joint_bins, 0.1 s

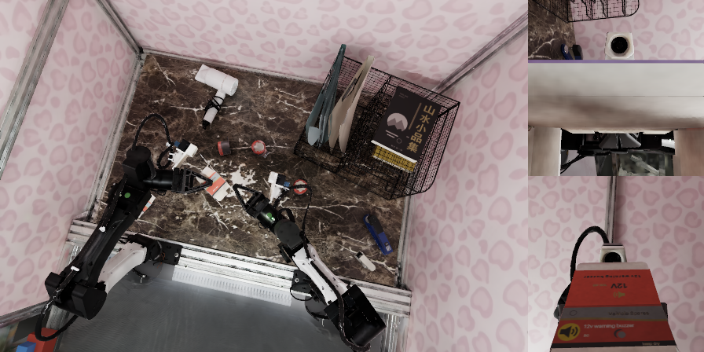R joints 48 80 29 60 -12 92, 249 24 262, 48 86 14, 6 13 -99, 0. L joints -8 64 46 -9 72 -58, 244 105 276, 12 -98 -15, -6 -16 99, 81. Camera 159 -73 1068, 17 4 -98, 20 -98 0

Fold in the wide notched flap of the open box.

132 131 131 129 128 128 0 128 128 128 128 128 128 185
